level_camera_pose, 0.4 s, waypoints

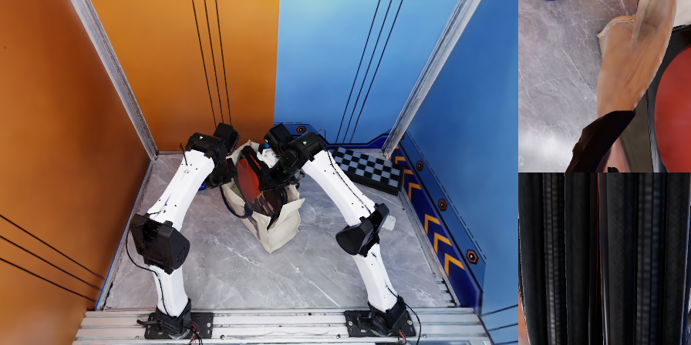R 19 638 488, -41 90 15, 83 30 48, 41. L -130 643 515, -4 95 31, 93 -8 37, 5. Camera 879, -1 76 65, 100 1 0
R505659372459590515583530548041 L467661379496595531593492537005

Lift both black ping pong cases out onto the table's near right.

R508646376446581521579541546000 L467661379496595531593492537000
